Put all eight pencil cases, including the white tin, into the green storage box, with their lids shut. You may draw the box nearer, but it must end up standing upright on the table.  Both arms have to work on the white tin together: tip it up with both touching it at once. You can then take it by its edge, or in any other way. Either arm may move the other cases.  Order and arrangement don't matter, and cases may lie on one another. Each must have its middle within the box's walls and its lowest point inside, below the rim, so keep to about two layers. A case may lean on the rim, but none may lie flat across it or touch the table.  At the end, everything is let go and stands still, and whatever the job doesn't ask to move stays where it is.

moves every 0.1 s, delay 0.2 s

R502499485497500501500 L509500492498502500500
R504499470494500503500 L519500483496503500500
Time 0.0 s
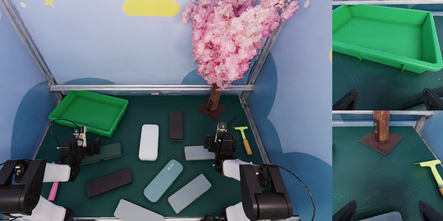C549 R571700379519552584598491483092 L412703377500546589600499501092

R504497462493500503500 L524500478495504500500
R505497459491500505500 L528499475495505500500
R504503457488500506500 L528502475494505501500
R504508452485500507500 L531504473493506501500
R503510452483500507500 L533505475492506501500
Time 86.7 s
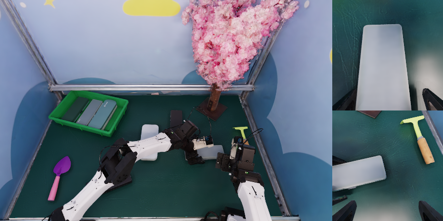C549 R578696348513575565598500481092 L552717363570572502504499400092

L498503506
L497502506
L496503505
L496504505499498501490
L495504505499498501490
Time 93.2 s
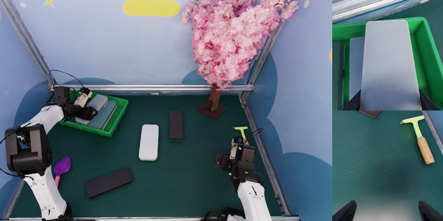C549 R578696348513575565598500481092 L409691412528574561592496462068

L473486517505494502490
L477484517505495502490
L486483514506497502490
L490486512505498502490
L492488510505498502490
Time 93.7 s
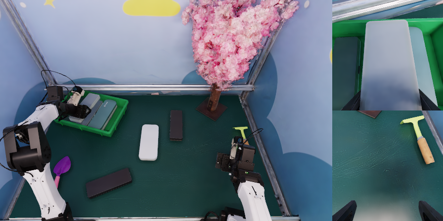C549 R578696348513575565598500481092 L399693416523574563595496469068

L492490511505498503490
L491490512506499503490
L491490512506499503490
L491490512506499503490
L493490511506499503490
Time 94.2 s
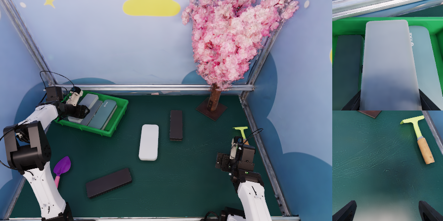C549 R578696348513575565598500481092 L397695417522574564596496471068

L495487510506500503490
L496486509506500502490
L497486508505500502490
L497486507505500502490
L498487507504500502490
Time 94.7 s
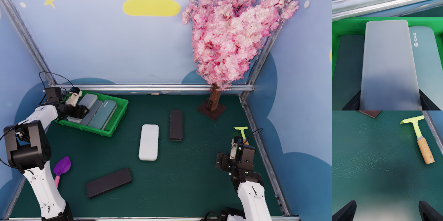C549 R578696348513575565598500481092 L395696418521573565596497472068

L498487507505500502490
L498487506504500502490
L499488506504500502490
L499489504503500502490
L500491503
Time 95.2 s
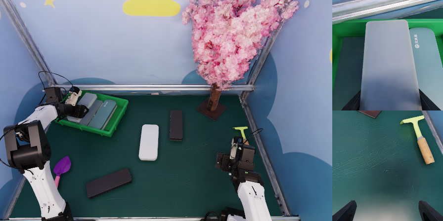C549 R578696348513575565598500481092 L395695418521572566596498472068

L500493502
L501494501
L501494501
L501495500
L501496500
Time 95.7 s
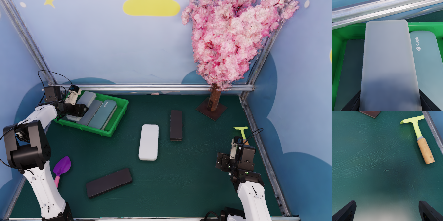C549 R578696348513575565598500481092 L394694419519571567596499473068

L502497499
L502497499
L501497499
L500497499
L500497499
L500497499
L500498499
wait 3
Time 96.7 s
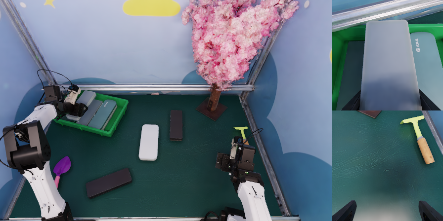C549 R578696348513575565598500481092 L394693420519571568596500473068

L501502499
L501502499
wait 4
L506508510501502500490
L511515521502504500490
L511529524501504500490
L510546523500504500490
L506547513498503499490
L500551506497501499490
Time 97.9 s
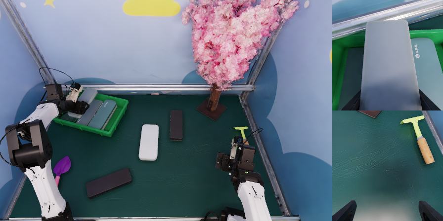C549 R578696348513575565598500481092 L396693424520569569596502471068

L496551502
L497546500498500499490
L499542498497500498490
L499532499497500498490
L499524500
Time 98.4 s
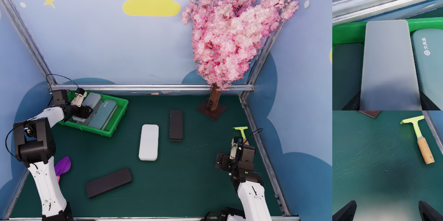C549 R578696348513575565598500481092 L396704425521570568595502470068

L499523500
L499524499497500498490
L499525499497500498490
L499523498497500498490
L499515497497500499514
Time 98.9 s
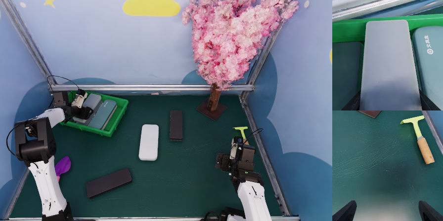C549 R578696348513575565598500481092 L396707426521570569595502470068

L500506498499500499513
L500504498499500499509
L501504498
L502491493497500499500
L503476489496500498500
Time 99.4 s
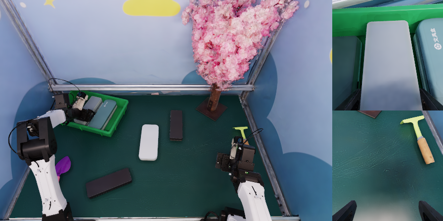C549 R578696348513575565598500481092 L396710426522570568595500470080

L505451488497503499500
L507423490501505501500
L505421497505504502500
L510429487507507502500
L516451472505509501500
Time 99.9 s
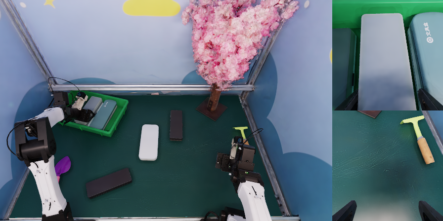C549 R578696348513575565598500481092 L397706422524574563595496468080

L521468460502512501500
L523475455502513501512
L524474457504514502512
L523473460505514502507
L524475461505513502500
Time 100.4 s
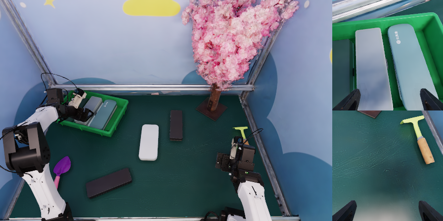C549 R578696348513575565598500481092 L402694412531572562591497458089

L524479460504513501500
L526484457503514501500
L521485467503511501500
L521486467503511501500
L523488464503512501500
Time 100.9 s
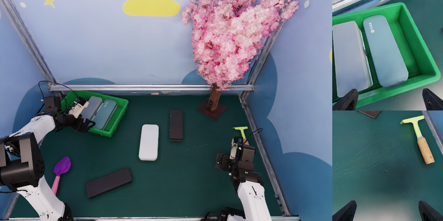C549 R578696348513575565598500481092 L409692396538572558584498446092

L527489457502514500500
L523487467503512500500
L523488467503512500500
L523491463503512500500
L526494455502513500500
